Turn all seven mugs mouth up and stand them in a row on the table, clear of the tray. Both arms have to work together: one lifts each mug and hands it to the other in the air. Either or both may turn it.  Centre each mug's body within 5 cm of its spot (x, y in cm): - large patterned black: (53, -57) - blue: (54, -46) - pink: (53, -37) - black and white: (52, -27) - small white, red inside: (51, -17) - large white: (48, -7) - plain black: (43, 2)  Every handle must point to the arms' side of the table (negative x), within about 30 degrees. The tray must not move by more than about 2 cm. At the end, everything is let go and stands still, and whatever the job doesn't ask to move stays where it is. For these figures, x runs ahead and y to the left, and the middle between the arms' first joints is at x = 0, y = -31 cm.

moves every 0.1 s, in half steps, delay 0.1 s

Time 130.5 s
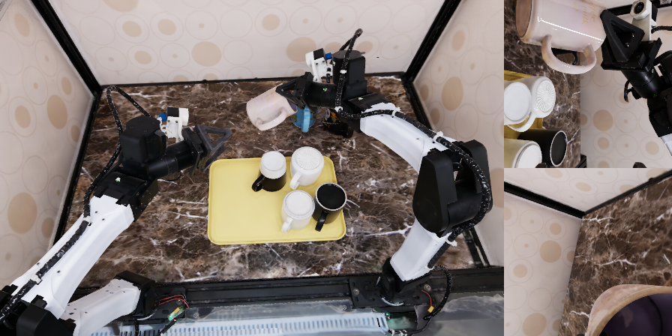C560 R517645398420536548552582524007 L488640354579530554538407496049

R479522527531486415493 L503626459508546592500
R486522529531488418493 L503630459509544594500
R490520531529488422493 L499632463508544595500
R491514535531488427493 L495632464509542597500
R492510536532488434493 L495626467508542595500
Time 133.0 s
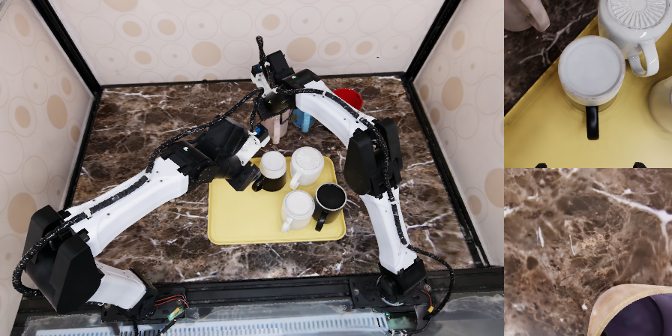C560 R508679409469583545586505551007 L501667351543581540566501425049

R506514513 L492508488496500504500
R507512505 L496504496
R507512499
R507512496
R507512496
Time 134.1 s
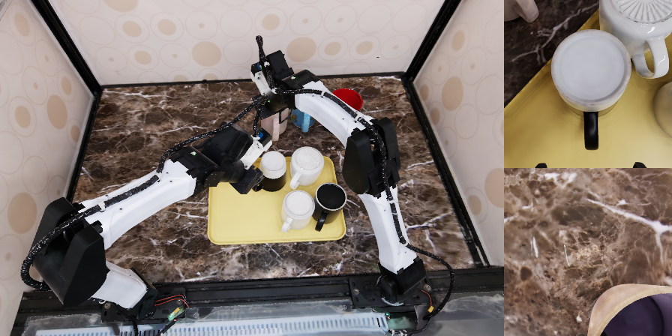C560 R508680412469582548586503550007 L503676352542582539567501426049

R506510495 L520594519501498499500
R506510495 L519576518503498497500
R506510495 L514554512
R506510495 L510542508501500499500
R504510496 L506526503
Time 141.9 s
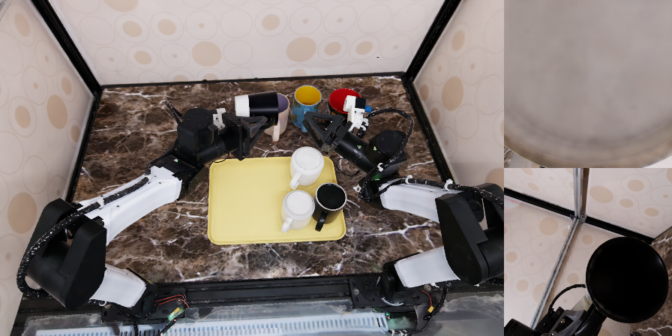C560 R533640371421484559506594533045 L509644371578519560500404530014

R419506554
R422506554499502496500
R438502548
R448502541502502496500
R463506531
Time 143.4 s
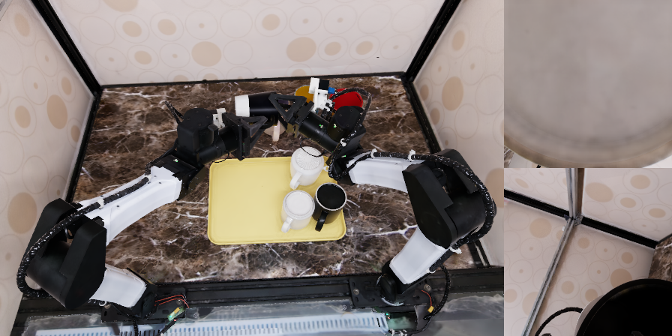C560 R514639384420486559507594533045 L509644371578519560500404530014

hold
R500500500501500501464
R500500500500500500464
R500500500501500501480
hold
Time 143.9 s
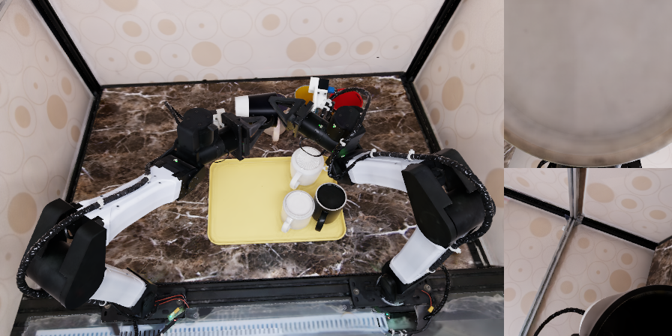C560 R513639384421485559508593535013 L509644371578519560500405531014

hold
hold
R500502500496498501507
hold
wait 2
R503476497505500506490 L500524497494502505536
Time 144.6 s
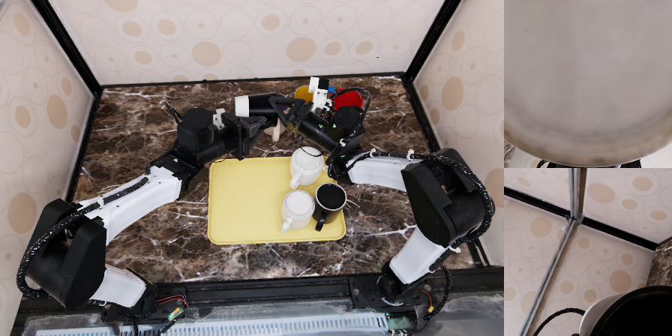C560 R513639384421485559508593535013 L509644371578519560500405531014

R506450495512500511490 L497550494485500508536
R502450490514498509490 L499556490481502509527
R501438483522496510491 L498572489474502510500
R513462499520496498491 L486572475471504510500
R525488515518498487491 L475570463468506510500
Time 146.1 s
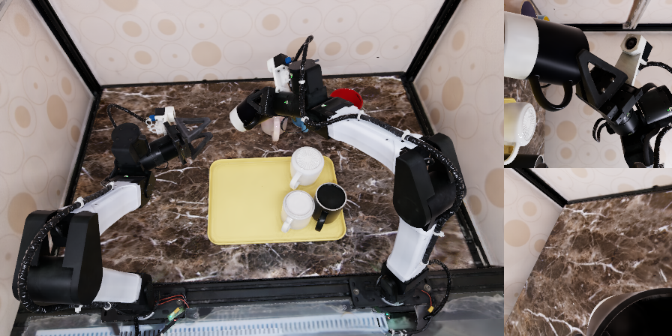C560 R498652395426544551567559545009 L475649371584502554504400499049

R457516506530484419491 L465584497485514498500
R463510507529484425491 L475572493482510498500
R471508507529486433491 L486560491478508496500
R477508510530486438491 L492556491472506496500
R480508513531488451491 L495556491468504494500
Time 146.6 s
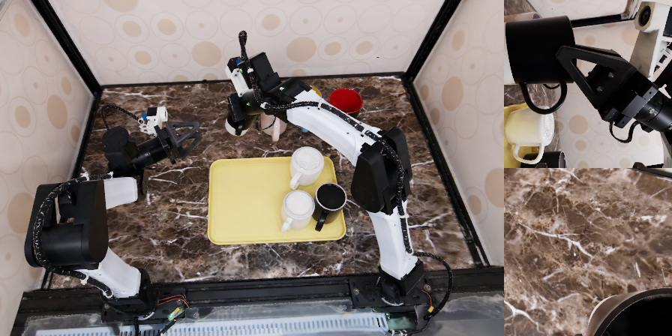C560 R485661396448569549580520557009 L469654373587499549506401488049

R478508517530488459491 L493558493462502494500
R491512519527490473491 L493562493461500492500
R500514524524492481491 L493564495459500494500
R516512526520494490491 L495560494459498494500
R521516529519496494491 L498552491465500494500
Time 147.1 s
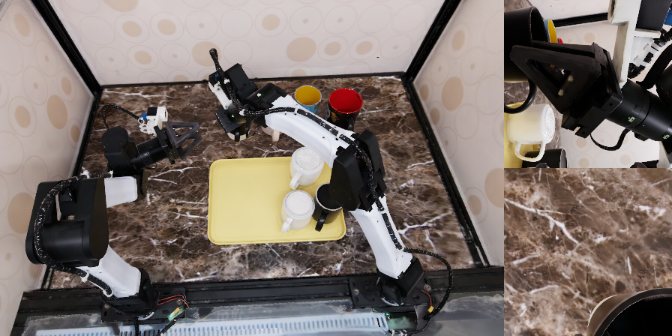C560 R482672396460576551578498563009 L468655373588499547505401489049

R518516529517498498491 L500540492472500496500
R516502529518498502491 L500528494480500496500
R513494532517498504491 L500516497489500499500
R511498527513498502491 L500508497
R506496524510498499491
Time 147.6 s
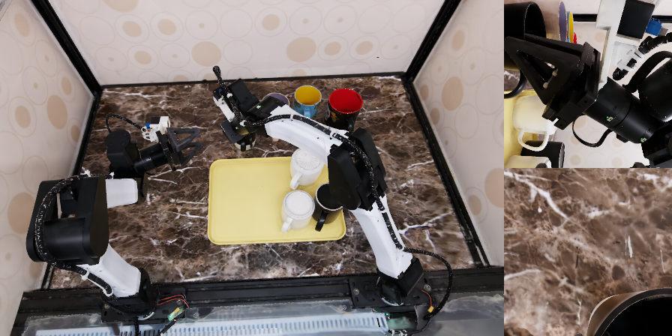C560 R485684396464579549577495564009 L468661372588504547503400503049

R506508519506496497491
R505506514506496497491 L500496500
R506506516506496497491 L500494500
R505506514506496497491 L500494500
R505506514506496497491 L500494500
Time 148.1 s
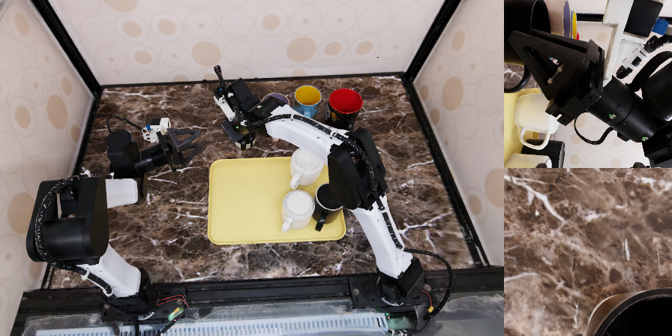C560 R485684396464579550577495564009 L468662371588505547503400505049

R505506514506496497491 L500494500
R505506514 L500496500
R506504513 L500494500
R507504510 L500496500
R505506506 L500496500
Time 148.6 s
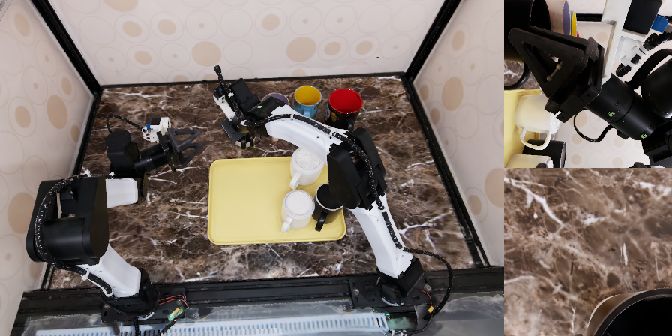C560 R485684398463578551576493564009 L468662371588505547503400504049

R506506503 L500496500
R504506502 L500496500
R504504499 L500496500
R503504497 L500496500
R503506497 L500496500
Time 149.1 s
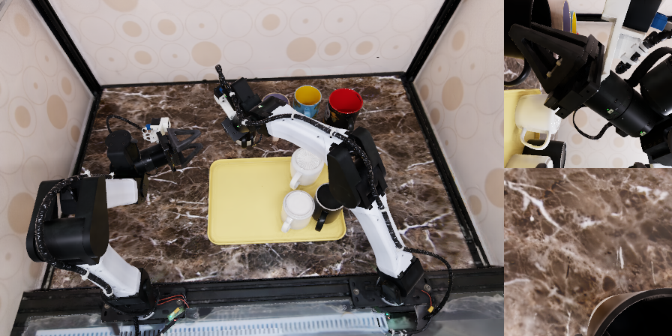C560 R485684399463577552576492565009 L468662371588505547503400503049

R503506497 L500496500
R503504497
R503504497
R503504497
R503504497
R503504497
R503504497
R490478498503498506540
R479452498508496512540
R482456495505496509531
R483458493504496507500
R495448483500496503500
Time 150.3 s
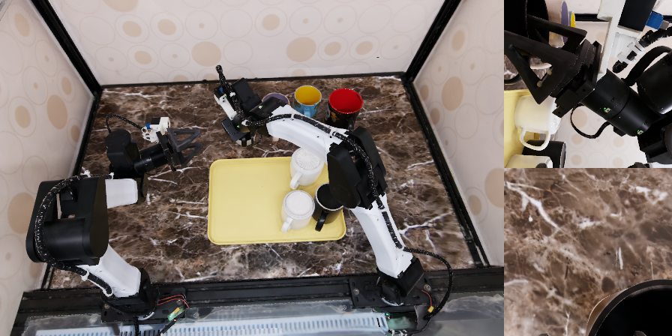C560 R485684399463577552576492565049 L468661371588504547503400503049

R503436473497496500500
R512392460499494499500
R515342454503490497500
R523308439510478493500
R531292427513466488500
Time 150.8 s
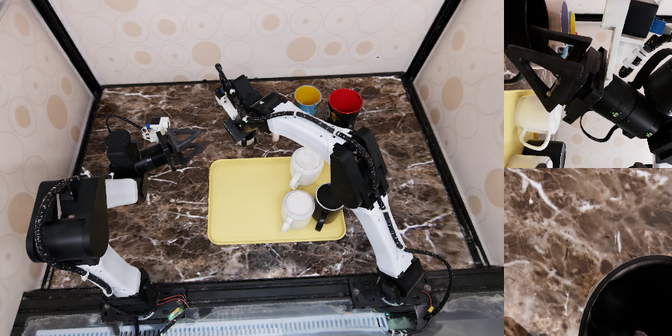C560 R488680396467581548574491566049 L468661371588504547503400503049

R540328402513452475500
R543372383510442464500
R548428368505434452500
R549460364501428445500
R556484366500428441500
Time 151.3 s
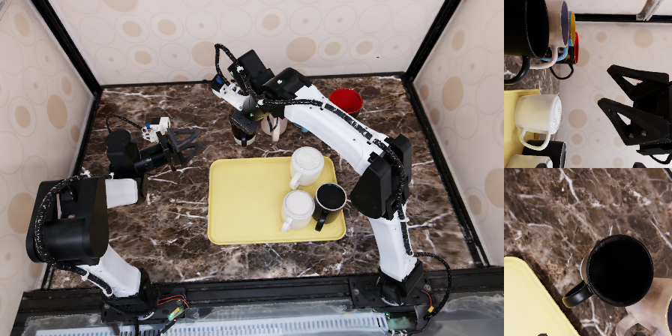C560 R495657382467584544550475583049 L468661371588504547503400503049

R559494368500428441500
R563498370500428441500
R563496373502428442500
R564496374501428445500
R566500376500428443500
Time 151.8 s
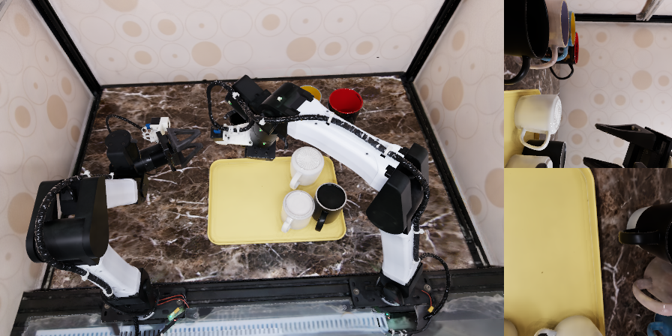C560 R504662360484594531499469595049 L468661371588504547503400503049

R568502379500430443500
R568504382500430443500
R570506383497430443500
R571506387499432445500
R567504399497438449500
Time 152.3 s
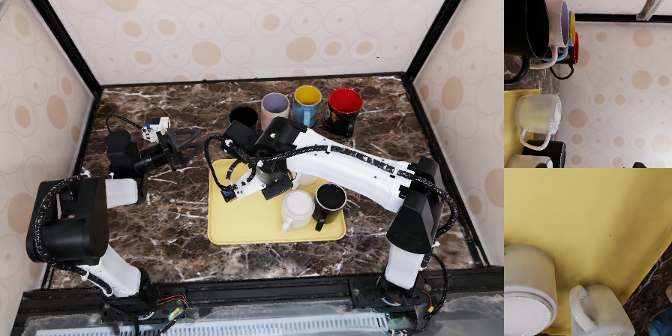C560 R514669339504596526450479584049 L468661371588504547503400503049

R566502408498444453500
R558496424498454462500
R554494435498462464500
R548486451499472472500
R543484461498478477500
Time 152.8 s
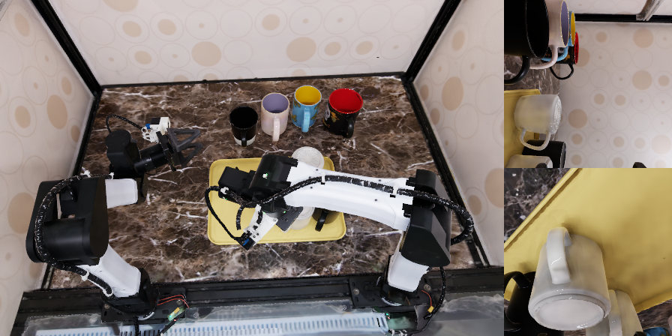C560 R520674325517595528423495564049 L468661371588504547503400503049

R540478472498486483500
R535474479499490487500
R532472485501494489500
R531472483499494490500
R531472483499494490500
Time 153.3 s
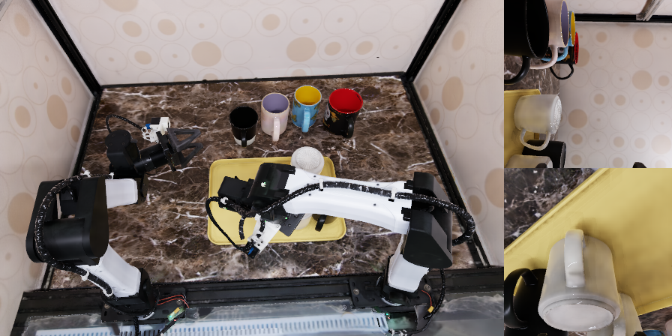C560 R521675323520594529420498560049 L468661371588504547503400503049

R531472483499494490500
R529476484499496490500
R523484490499498490500
R516492494499500493500
R509496498
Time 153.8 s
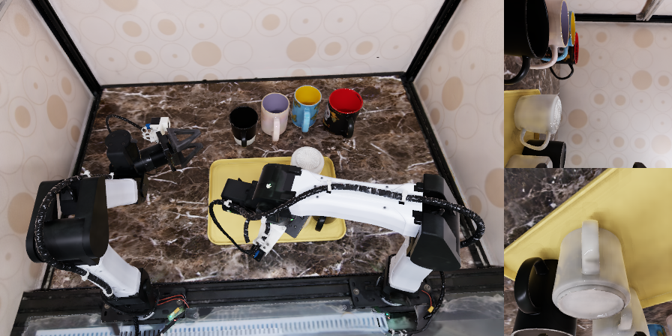C560 R524672321522593529419501558049 L468661371588504547503400503049

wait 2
R496498501
R496498501
R496498501
R496498501
R496498501
R496498501
hold
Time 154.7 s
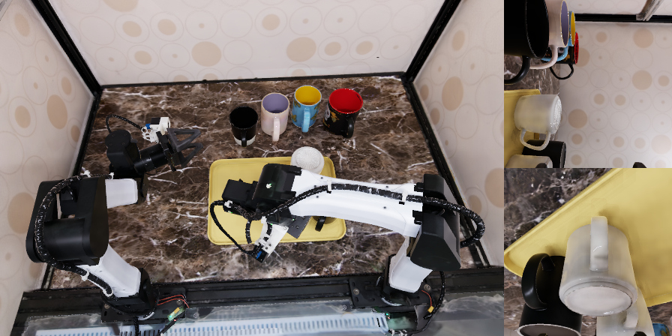C560 R526672321523593529418503558049 L468661371588504547503400503049

hold
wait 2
R481514506503498506500
R467528511502496511500
R465558512504496510500
R475590511501496504500
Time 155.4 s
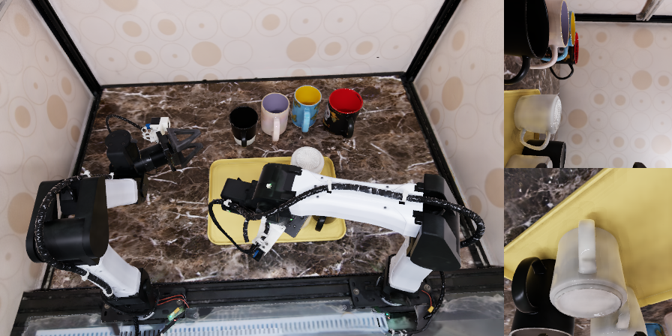C560 R523672322519593530418498558049 L468661371588504547503400503049

R495610507499496496500
R501614507498496491500
R507602507498496491500
R510590508498498491500
R511570506498498491500
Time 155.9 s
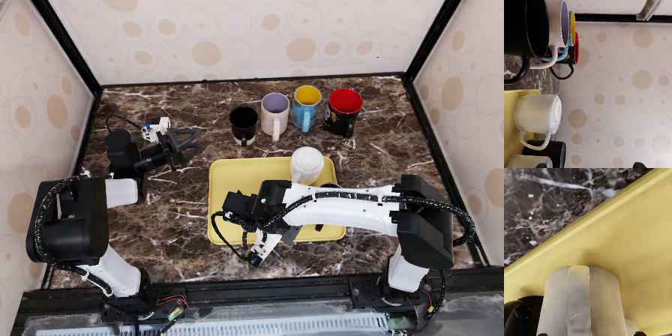C560 R522688322519593531418498557049 L468661371588504547503400503049

R512556505498498491500
R512544505498498491500
R515536502498498491500
R515530502496498490500
R518530502496500490500
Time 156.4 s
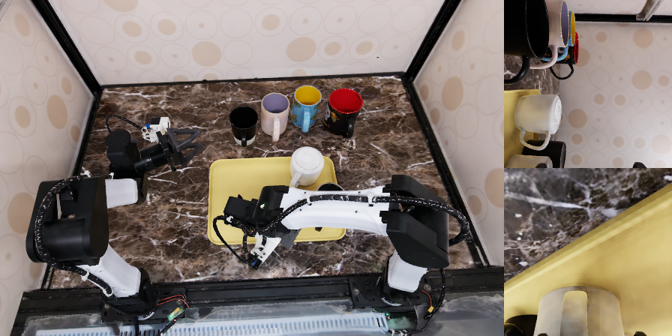C560 R522692322518593531417497556049 L468661371588504547503400503049

R518528502496500490500
R518528502496500490500
R516524499496498490500
R510516499497498494500
R504506499
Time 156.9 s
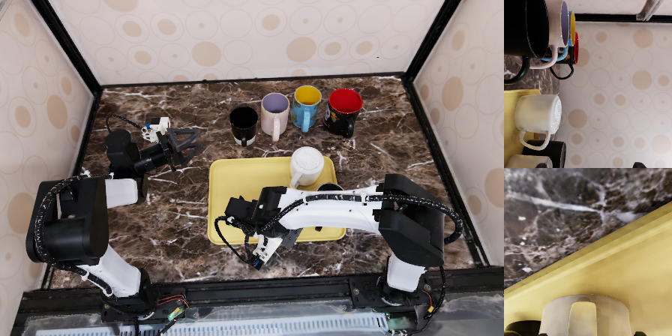C560 R524695322521593530417501556049 L468661371588504547503400503049

hold
hold
hold
R500498500500500500460 L501500501
R500498500500500500460 L501500501
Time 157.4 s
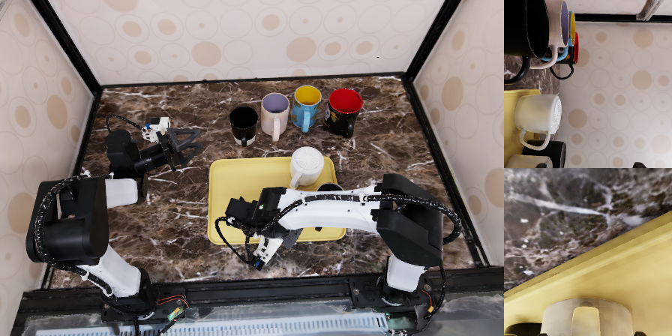C560 R524696322522593530417502556040 L468661371588504547503400503049

R500498500500500500468 L504500504
R500500500500500500486 L507500505500498500500
R500498500500500500486 L511498506
R500498500500500500486 L511498509
R511472498499502496490 L517498509
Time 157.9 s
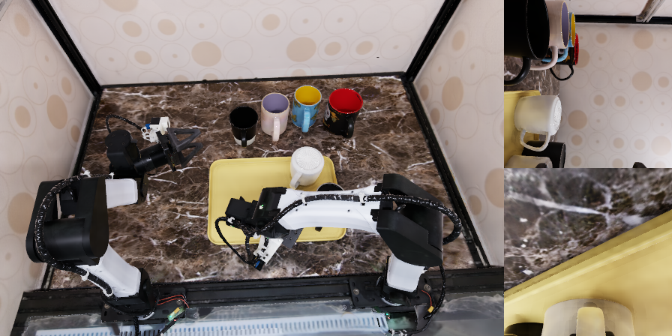C560 R524696322522593530417502556014 L468661372588505548503400503049

R523446495499502490490 L522498510
R486404491498496510490 L524498511
R448366487498492531490 L522500512503498500500
R414346500501486564490 L521502514
R396342510503482587490 L519504515
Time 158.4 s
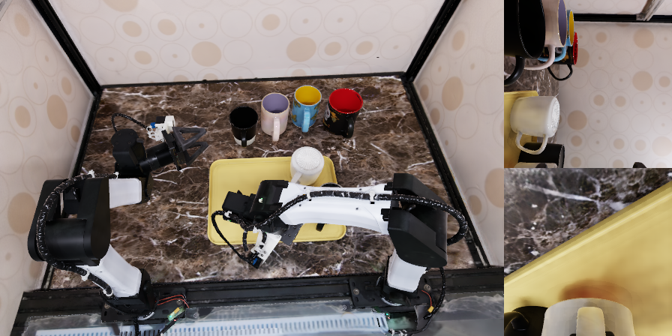C560 R520687321516595527416498555014 L472661372588504548504400503049

R403356536506480599490 L518504514
R402364564509480608490 L518508514
R410372595515482615490 L515510514499500499500
R411370607521478619490 L515510514
R414360613529476622490 L514510512
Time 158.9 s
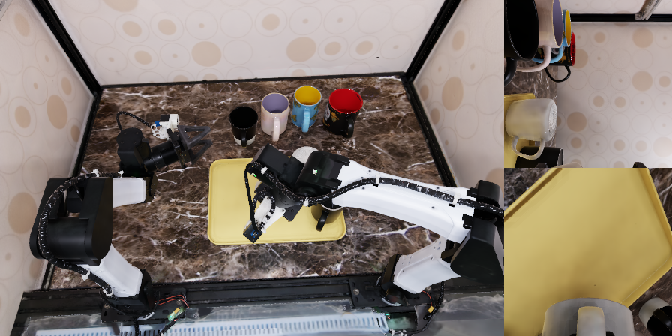C560 R511669331465590526426457552014 L475660373588504548503400501049

R413340616539474627490 L512508511
R428334617546474626490 L512508511
R443328616552474623490 L509508510
R456336604551474610490 L509510510
R464348594550476600490 L508510509
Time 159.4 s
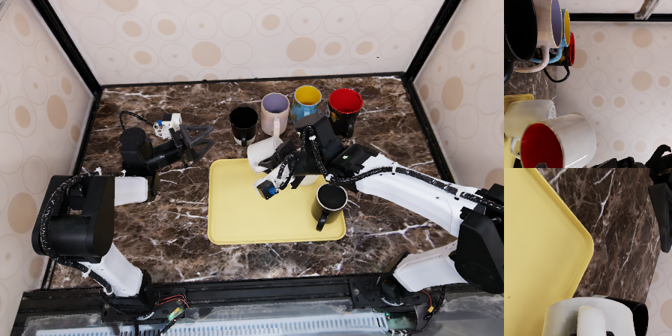C560 R508665353425558531460423549014 L476660373588503548503400501049

R468370575545476583490 L508510509
R473386554540478569490 L507510507
R474386534538480554490 L507510507
R478386523539484546490 L505508506
R480390510536486537490 L501504504
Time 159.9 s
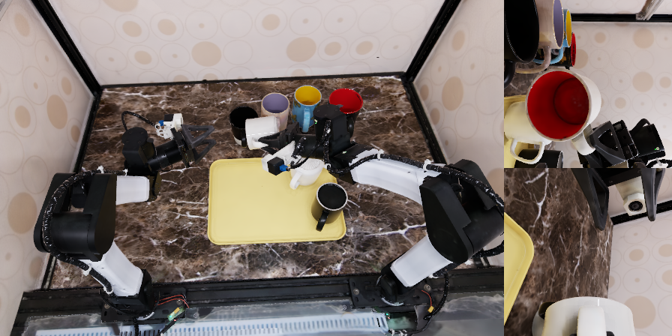C560 R507663368411532532484412544014 L477661374588504548503400502049

R481396503535488533490
R483402499533490527490
R486408499531490526490
R486412499530490524490
R486414499529490523490
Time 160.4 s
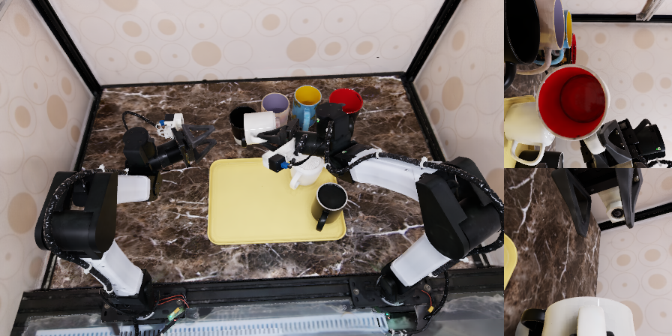C560 R506660369408526531488410541014 L477661375588504548503400502049

R487418501529492523490
R490426504527496518490
R493432507525498515490
R495442507522500512490
R497450506518500511490
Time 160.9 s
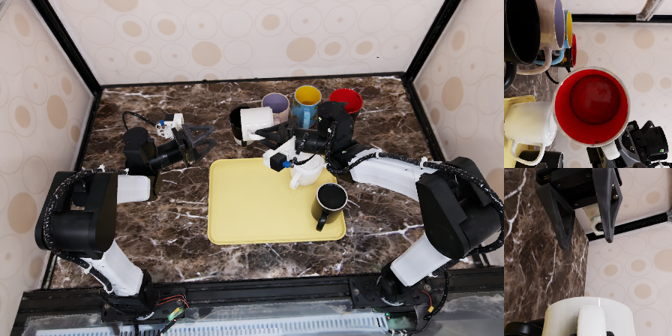C560 R505656368406519529492407536014 L477661375588504548503400502049

R498458507515502508490
R500466506511502506490
R500476503508502503490
R501486501
R501494501
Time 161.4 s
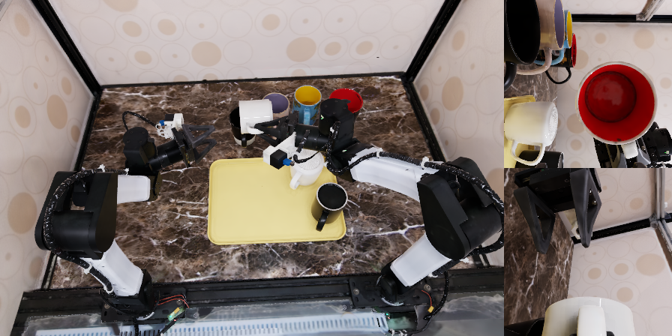C560 R504651369405513529496405530014 L477661375588504548503400502049

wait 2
R501504501
hold
R501504501 L508502512501496501500
L516504523501492501500
L543508539501492501500
